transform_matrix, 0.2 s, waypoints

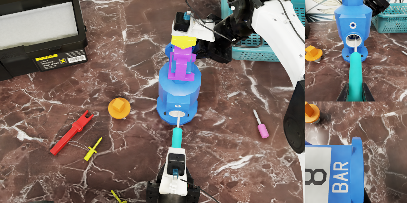R 468 -95 97, 3 56 -83, 99 -10 -3, 9. L 212 -39 95, 94 -10 -32, -11 -99 0, 20. Camera 7 -2 857, 41 1 -91, 0 -100 -1
right matrix: 0.094 0.995 0.033 0.468 0.825 -0.097 0.557 -0.095 0.558 -0.025 -0.830 0.097; gripper: 0.009
left matrix: 0.316 -0.110 0.942 0.212 -0.039 -0.994 -0.103 -0.039 0.948 -0.004 -0.318 0.095; gripper: 0.020

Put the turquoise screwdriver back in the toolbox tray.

right matrix: 0.099 0.994 0.036 0.470 0.827 -0.102 0.553 -0.097 0.554 -0.025 -0.832 0.097; gripper: 0.000
left matrix: 0.308 -0.100 0.946 0.213 -0.028 -0.995 -0.096 -0.038 0.951 0.003 -0.309 0.097; gripper: 0.000
